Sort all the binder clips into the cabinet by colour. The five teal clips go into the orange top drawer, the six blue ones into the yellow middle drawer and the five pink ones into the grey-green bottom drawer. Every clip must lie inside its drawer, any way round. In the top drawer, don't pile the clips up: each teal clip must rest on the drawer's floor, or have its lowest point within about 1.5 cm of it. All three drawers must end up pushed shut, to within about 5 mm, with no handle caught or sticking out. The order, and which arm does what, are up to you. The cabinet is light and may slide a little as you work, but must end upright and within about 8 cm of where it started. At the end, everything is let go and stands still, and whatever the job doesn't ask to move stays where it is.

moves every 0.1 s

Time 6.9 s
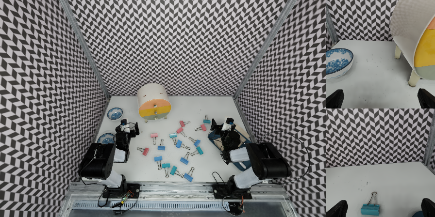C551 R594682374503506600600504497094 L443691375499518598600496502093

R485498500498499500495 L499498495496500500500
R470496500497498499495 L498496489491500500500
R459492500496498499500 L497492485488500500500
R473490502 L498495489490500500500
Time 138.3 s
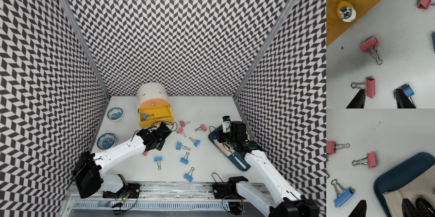C551 R587683352492570570599501511046 L490689338501588548591519463039

L495509472497479493500
L497511469496478493500
L496512468496475493500
L494510473497478494500
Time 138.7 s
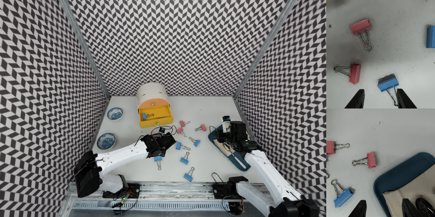C551 R587683352492570570599501511046 L493692330500590544597511477040

L495513470496477495500
L495516468495474495500
L494514473495478497500
L494517472495478497500
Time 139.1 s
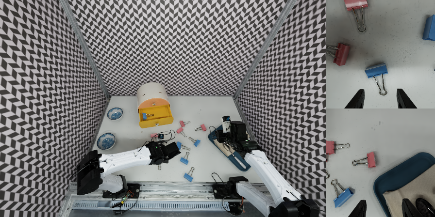C551 R587683352492570570599501511046 L496696320499591541600503495040

L493518473495478497500
L493518472494478498500
L493514478495483499500
L490515488496487500500
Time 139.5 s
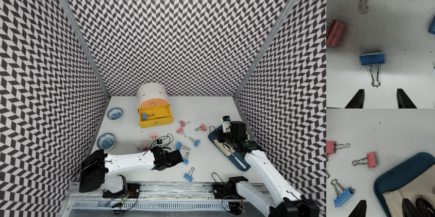C551 R587683352492570570599501511046 L497701314497593538599499511040

L488516494497491501500
L489517496497494502500
L492515497498495502500
L494513498498496501500
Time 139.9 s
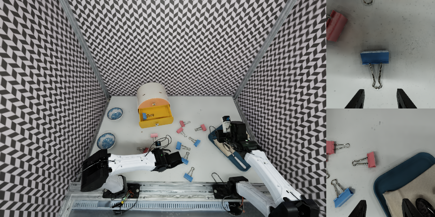C551 R587683352492570570599501511046 L496705313495593537599499515040

L493512498498496501500
L492511498498497501500
L492511498498497502500
L492510498498497502500
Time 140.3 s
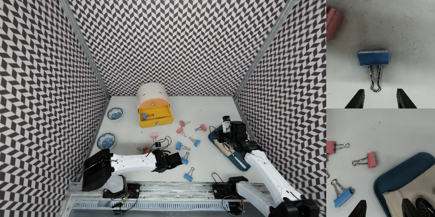C551 R587683352492570570599501511046 L496708313496593536599498516040

L492507498498497502500
L491505498498497502500
L491503498498497502500
L490503498498497502500
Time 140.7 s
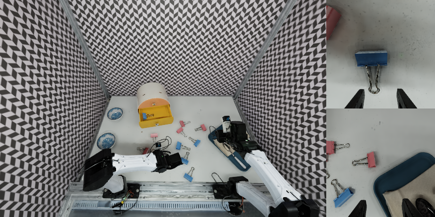C551 R587683352492570570599501511046 L497709313497593537599497516040

L489503497498497503500
L489503497498497503500
L489502497498498503500
L489502497498498503500
L489502497498498503500
L489502497498498503500
L489502497498498503500
L489502497498498503500
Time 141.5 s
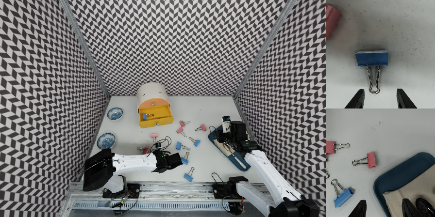C551 R587683352492570570599501511046 L496710313496593536599498517040

L490502498498498503500
L492500499498498502500
L495499499
L497499499
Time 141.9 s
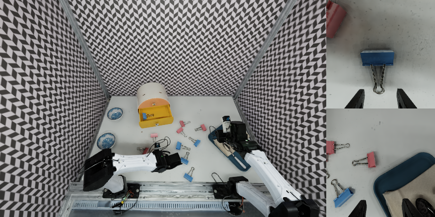C551 R587683352492570570599501511046 L495710312494593535598500518040

L498499500
L498499500
L498499500
L498499500
L498499500
L498499500
L498499500
L498499500
hold
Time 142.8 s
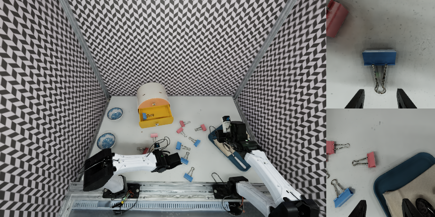C551 R587683352492570570599501511046 L494710312493594534598500518040

hold
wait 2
L499509503
L498520506
L499526508
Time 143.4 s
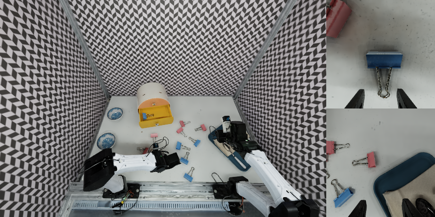C551 R587683352492570570599501511046 L492713313492594534598501520040

L503528508
L507522507
L508516506
L509509505
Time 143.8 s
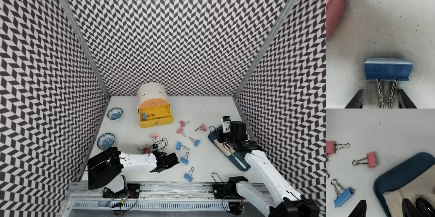C551 R587683352492570570599501511046 L491719314492594534598501521040

L507506503
L505505502500502500467
L503505501500502501467
L502505501500502501483
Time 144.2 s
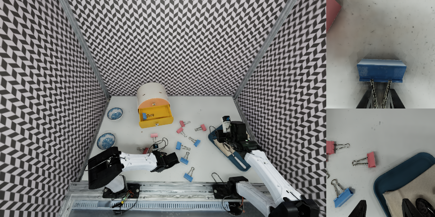C551 R587683352492570570599501511046 L492719315494594534598499521021

L502505501500501501488
L502505501500501501488
L502505501500501501488
L503489497
L504473493
L504457497500506502490
